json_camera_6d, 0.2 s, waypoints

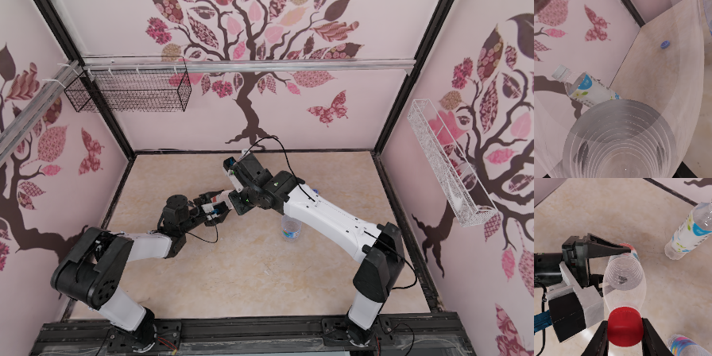R -82 59 780, -44 13 89, 76 -47 45, 31. L -145 78 898, 68 -39 62, 41 90 12, 59. Camera 881, -1 -64 -77
{"right": {"position": [-0.082, 0.059, 0.780], "rotation": [-0.472, -0.875, -0.105, 0.762, -0.465, 0.451], "gripper": 0.031}, "left": {"position": [-0.145, 0.078, 0.898], "rotation": [0.605, -0.173, -0.778, 0.409, 0.905, 0.117], "gripper": 0.059}}

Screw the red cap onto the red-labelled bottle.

{"right": {"position": [-0.083, 0.058, 0.780], "rotation": [-0.483, -0.868, -0.114, 0.754, -0.478, 0.451], "gripper": 0.058}, "left": {"position": [-0.145, 0.071, 0.894], "rotation": [0.597, -0.150, -0.789, 0.426, 0.892, 0.153], "gripper": 0.052}}
